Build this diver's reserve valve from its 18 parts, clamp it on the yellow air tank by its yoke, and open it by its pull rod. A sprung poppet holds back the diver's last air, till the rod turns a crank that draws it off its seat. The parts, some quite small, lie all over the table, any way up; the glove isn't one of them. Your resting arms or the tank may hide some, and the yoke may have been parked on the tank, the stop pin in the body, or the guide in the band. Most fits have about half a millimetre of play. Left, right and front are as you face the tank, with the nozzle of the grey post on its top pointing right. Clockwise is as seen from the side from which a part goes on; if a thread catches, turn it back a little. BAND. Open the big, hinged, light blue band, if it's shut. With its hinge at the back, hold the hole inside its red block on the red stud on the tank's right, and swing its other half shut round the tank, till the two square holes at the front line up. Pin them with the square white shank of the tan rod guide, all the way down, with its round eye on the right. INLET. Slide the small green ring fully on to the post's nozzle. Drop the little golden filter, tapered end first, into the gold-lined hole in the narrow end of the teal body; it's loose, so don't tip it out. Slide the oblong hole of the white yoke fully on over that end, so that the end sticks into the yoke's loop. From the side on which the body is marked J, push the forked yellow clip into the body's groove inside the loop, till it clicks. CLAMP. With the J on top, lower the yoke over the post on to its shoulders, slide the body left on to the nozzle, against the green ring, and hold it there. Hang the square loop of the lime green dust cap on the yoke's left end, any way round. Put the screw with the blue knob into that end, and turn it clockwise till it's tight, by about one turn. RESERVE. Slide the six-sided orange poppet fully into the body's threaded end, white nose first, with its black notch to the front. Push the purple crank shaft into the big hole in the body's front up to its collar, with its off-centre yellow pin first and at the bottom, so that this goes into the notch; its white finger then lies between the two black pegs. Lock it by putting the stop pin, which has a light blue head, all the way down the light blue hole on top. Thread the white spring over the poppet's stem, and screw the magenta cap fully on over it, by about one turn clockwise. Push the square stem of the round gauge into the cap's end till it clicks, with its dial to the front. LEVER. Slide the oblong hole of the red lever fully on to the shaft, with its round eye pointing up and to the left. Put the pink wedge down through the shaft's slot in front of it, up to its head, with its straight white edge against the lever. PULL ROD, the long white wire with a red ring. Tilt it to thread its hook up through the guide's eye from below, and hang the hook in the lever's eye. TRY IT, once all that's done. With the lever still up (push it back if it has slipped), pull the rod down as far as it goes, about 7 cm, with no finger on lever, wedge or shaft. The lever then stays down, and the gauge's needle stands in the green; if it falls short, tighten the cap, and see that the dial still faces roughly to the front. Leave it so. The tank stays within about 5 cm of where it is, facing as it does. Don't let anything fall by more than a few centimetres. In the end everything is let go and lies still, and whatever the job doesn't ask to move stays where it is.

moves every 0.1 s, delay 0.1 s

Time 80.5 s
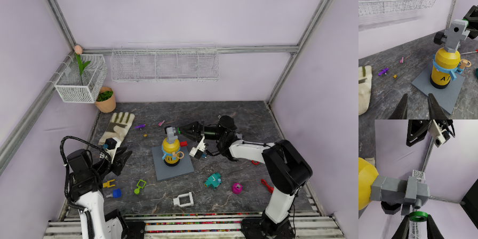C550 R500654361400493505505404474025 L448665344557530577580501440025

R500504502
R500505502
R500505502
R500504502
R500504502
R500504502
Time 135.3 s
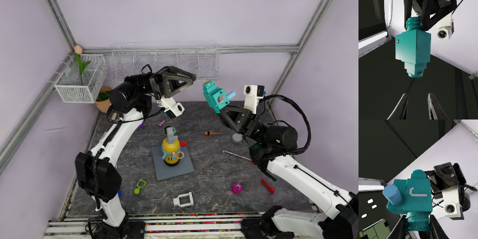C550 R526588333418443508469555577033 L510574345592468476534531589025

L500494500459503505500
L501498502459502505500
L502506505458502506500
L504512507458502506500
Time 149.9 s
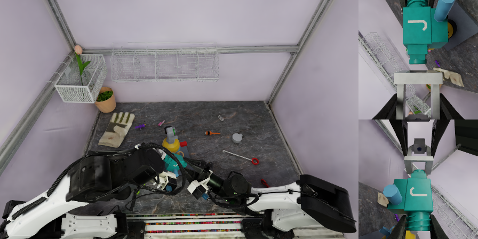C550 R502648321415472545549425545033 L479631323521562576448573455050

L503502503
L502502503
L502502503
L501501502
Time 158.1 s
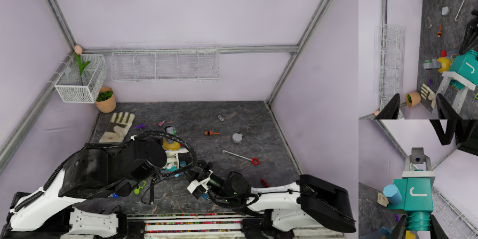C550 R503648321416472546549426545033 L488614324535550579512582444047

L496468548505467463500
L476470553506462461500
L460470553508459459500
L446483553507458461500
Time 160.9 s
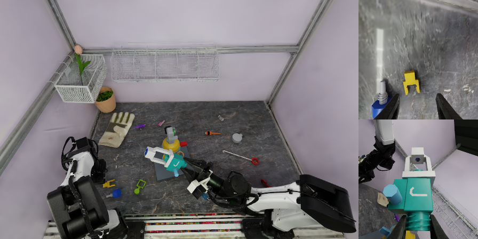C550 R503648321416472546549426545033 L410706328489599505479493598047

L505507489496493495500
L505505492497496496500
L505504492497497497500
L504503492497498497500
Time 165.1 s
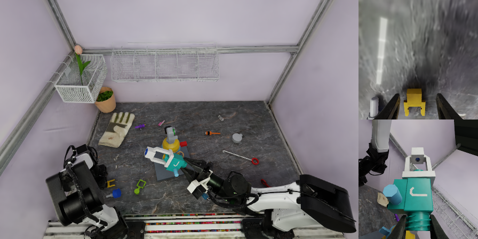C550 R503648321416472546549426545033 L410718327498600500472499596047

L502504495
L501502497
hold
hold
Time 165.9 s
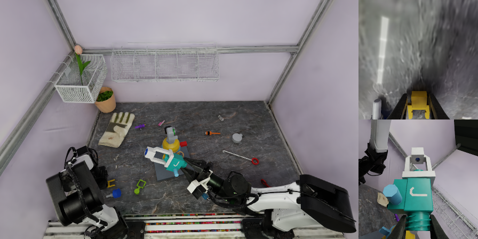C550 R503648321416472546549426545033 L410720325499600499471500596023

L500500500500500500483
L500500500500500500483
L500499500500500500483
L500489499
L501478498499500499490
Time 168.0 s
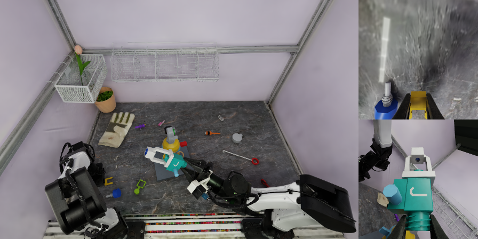C550 R503648321416472546549426545033 L410710325499600499474501597019

L514486517500547499490
L516492524501557500490
L517497528502562501490
L518502527501563501490
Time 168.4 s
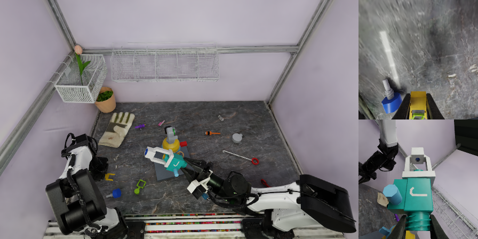C550 R503648321416472546549426545033 L413704332498600503518498598019

L519506526501564502490
L520508527502565502490
L521508528502565502490
L522510530503565503490
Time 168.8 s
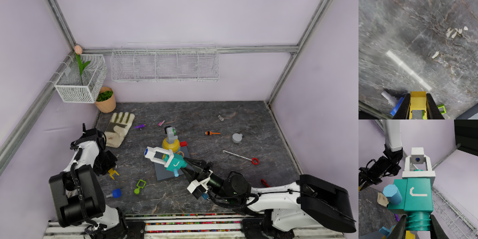C550 R503648321416472546549426545033 L419704338500600504572498569019

L523511530504564503490
L523518524503559502490
L523522520502554502490
L519523517502544501490
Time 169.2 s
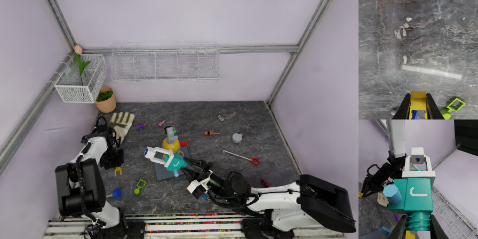C550 R503648321416472546549426545033 L426707345501600505599499515019

L516523515502536501490
L511525510502526500490
L509528506501519500490
L507523503500512499490
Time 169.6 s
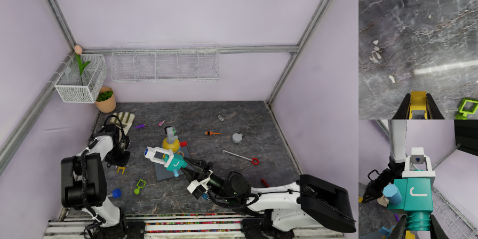C550 R503648321416472546549426545033 L430712348501600506598500481019

L506516503500507499490
L505511504501504499490
L505510502
L505510501
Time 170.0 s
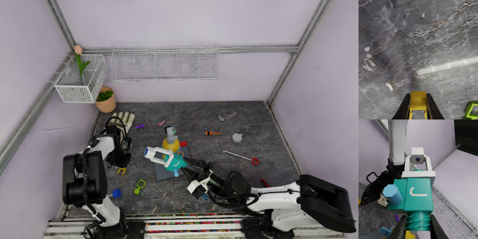C550 R503648321416472546549426545033 L430714349501600506597500474019

L505510500
L505509500
L503506500
L502502501
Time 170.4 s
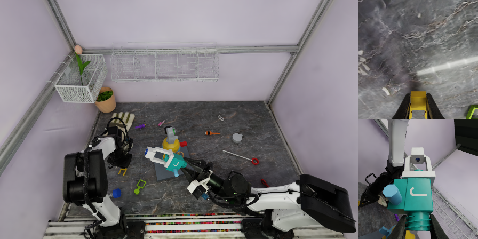C550 R503648321416472546549426545033 L431716349502600506596499473019

hold
hold
L500503499
L500506499
L500506499
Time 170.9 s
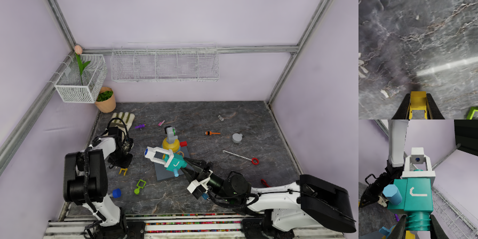C550 R503648321416472546549426545033 L431717349503600506596499473019

L500507499
L500507500
L500506501
L500504501
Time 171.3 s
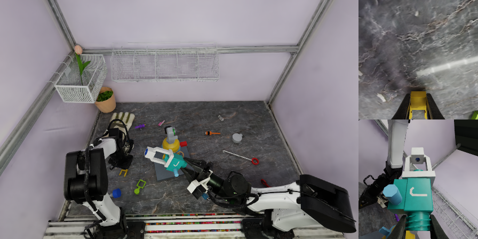C550 R503648321416472546549426545033 L431719349503600506596499473019

hold
L500500500
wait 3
R496515502496497495490 L500500500500500500516
R492531503493495490490 L500500500500500500516
R487556503487492483490 L498488497499499500514
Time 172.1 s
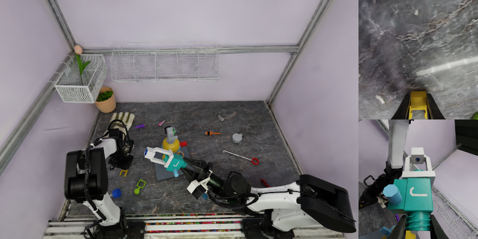C550 R502649321415473545548425546033 L431720349503600506596499473026

R484576503482491477490 L496476493497498500500
R487597500475489472490 L496465489494498501500
R492607497471488469490 L496456488494498502500
R499607493466488470490 L497456490486498505500
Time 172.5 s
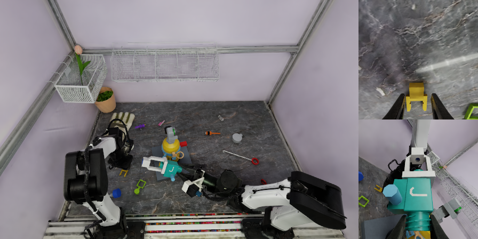C550 R498667323409498541529426561033 L432716348503600503596498473034

R503605488462488471490 L497461491477498508500
R510598480456489474490 L499474499474499509513
R515590474451491476490 L500488502474499509513
R508557476449492486490 L498504492478499507507
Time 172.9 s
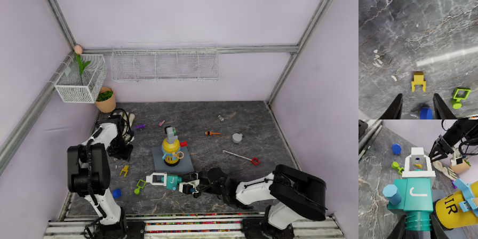C550 R500697322411536527505448586033 L432705353498599490596499472043

R499528480449494495490 L496511487484499506500
R493518486461495501490 L495507484489499504500
R491523490473496503490 L495501488493499504500
R500538486482496499490 L496498490495499503500
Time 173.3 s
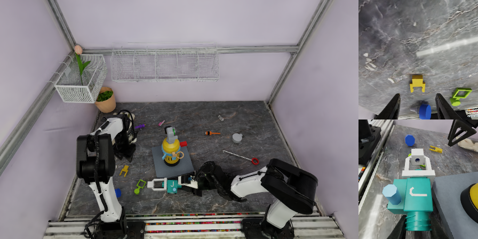C550 R499706320412547507501487599033 L433709353495597478596498472046

R505541485488497498490 L496497490495499503500
R505523489494497500490 L496497490495499503500
R504511491497498501490 L496498490495499503500
R504504492498498501490 L497498492496499502500
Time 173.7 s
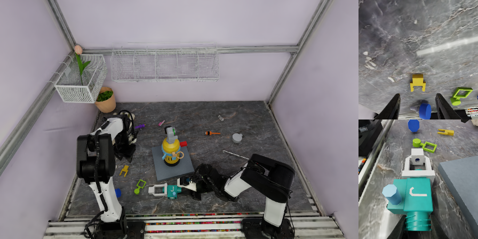C550 R500716318413550501500498600033 L432709352494597476596499472046

R505505492498498500490 L498498494497500501500
R506507492497498500490 L499499497
R506508491497497499490
R505507492497498499490
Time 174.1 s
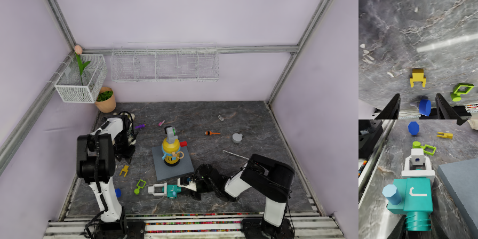C550 R500715318413549501500498600033 L432708350493596473596499473046

R503506495
R502504497 L500499502
R501503499 L500499502
R501503499 L500499502
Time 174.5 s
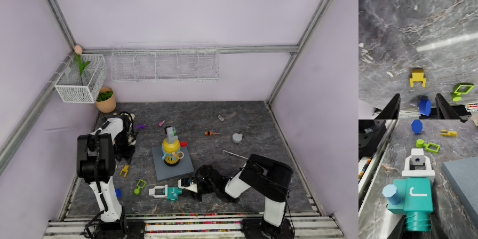C550 R500716317413549499499499600033 L432708350493596473596499473046

R501502499 L500499502
R501503499 L500500502
R501502500 L500499502
R501502499 L500500502
R501502499 L500500502
R501502500
R501502500
R501502500
R501502500
R501502500
R501502499
R501502500
R501502500
R501502500
R501502500
R501502500
R501502500 L500506499497500501500
R501502500 L499513497493501503500
R501502500 L499519496492500503500
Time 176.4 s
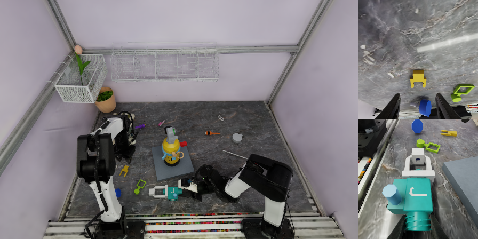C550 R500716316413549499499500600033 L432709351493596473596499473046

L499520493493501503500
R501502500 L498513493496500502500
R501502500 L497511494
L497511492
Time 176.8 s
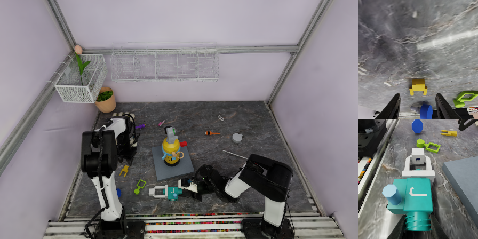C550 R500716316413549499499500600033 L432714351492594468596499472046

L496513491498499502500
L497511492497499502500
L497511493497499502500
L497511492
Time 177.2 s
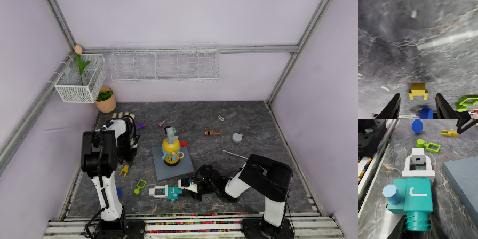C550 R500716316413549499499500600033 L432716350491594468596499472046

L498512492
L498510491
L498508492
L498505492
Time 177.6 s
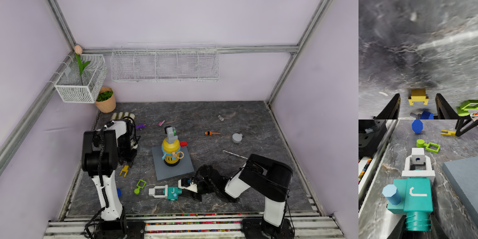C550 R500716316413549499499500600033 L432718350491594468596499472046

L498504492
L498504492
L498504492
L498504493
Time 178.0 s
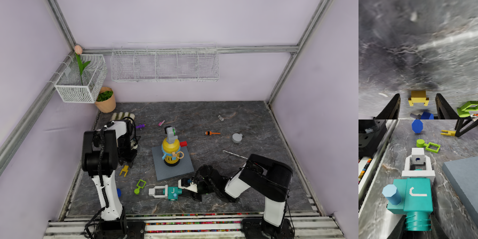C550 R500716316413549499499500600033 L432719350491594468596500472046

L498502495
L499501497
hold
hold
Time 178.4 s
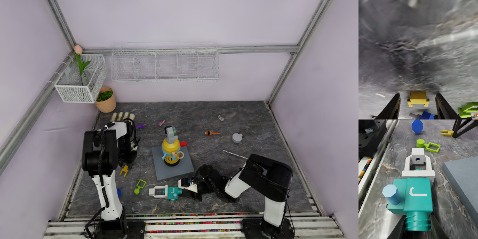C550 R500716316413549499499500600033 L431720348490594466596500472046

hold
hold
L500500500500500499460
L500500500500500499460
L500500500500500499475
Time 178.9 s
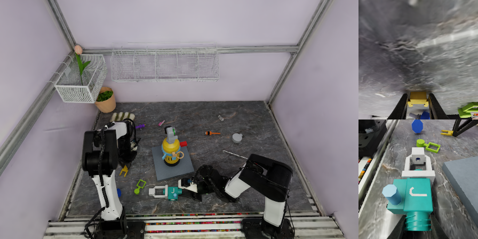C550 R500716316413549499499500600033 L431720348490594466596500472023

L500500500500500499483
L500500500500500499483
L500500500500500499483
L501489500
L502478499500501500490
L501472500
L501467503
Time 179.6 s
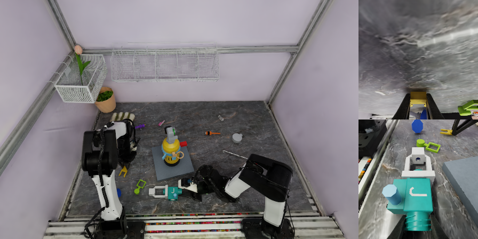C550 R500716316413549499499500600033 L431719347490593464596500473019

L502472504503501500490
L502478503503501500490
L502483501
L502486502
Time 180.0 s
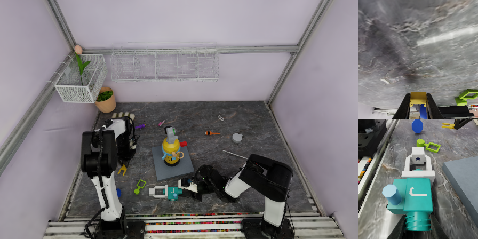C550 R500716316413549499499500600033 L431714347490593464596500473019

L502487503503501500490
L502487504503501500490
L501488504503501500490
L501492504
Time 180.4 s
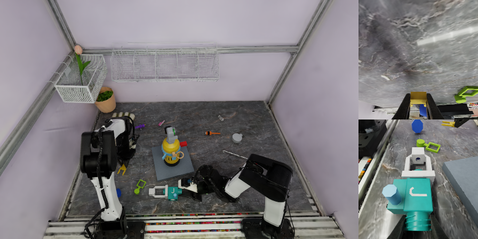C550 R500716316413549499499500600033 L431712348490593465596500473019

L500497501
L500500500
hold
hold
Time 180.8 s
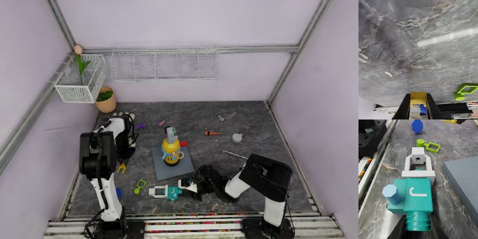C550 R500716316413549499499500600033 L431711348490594466596500472019

hold
L505492493498501495490
L510484485496503490490
L523470479500507480490
L535460477504511471490
L548456474513517461490
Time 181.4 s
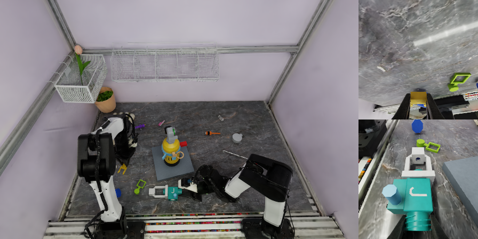C550 R500716316413549499499500600033 L434705345498594467594491467019

L557459471518521454490
L564466469523525452490
L568470472527528451490
L567476479532528453490
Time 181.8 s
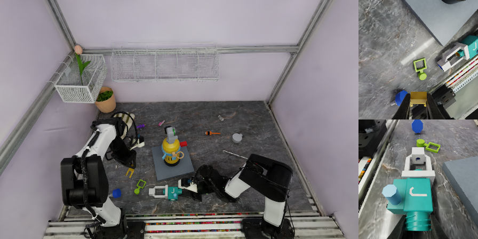C550 R500716316413549499499500600033 L449692335531593482576464445019

L564478485536528453490
L560481490541527455490
L558481494544527455490
L554485494547526457490
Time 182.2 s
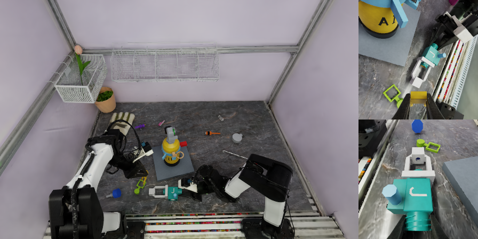C550 R500716316413549499499500600033 L466687327564577496542461418019

L551488494548526457490
L541501489540522463490
L533511485532519468490
L521515489522512477490
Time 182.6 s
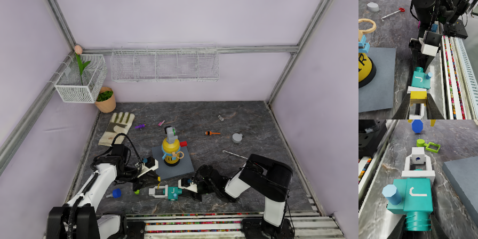C550 R500716316413549499499500600033 L480689319587550501510484402019

L513516494515508484490
L508507502511504489490
L506502504508503492490
L505497504506502493490
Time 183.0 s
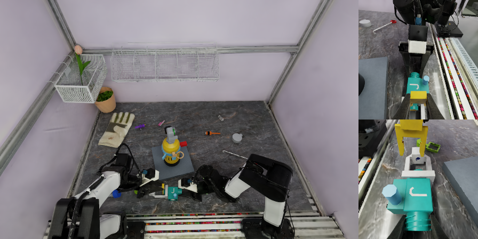C550 R500716316413549499499500600033 L483695316592540499502494400019

L504497502504501494490
L504498500502501494490
L503498499501501494490
L503498499500501495490
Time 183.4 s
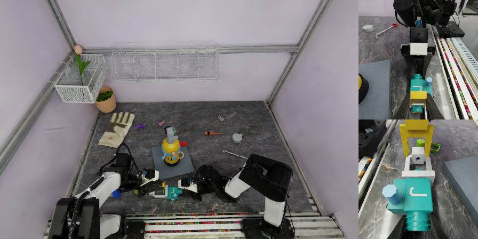C550 R500716316413549499499500600033 L484694317593537500501498400019

L502498500500501497490
hold
hold
hold
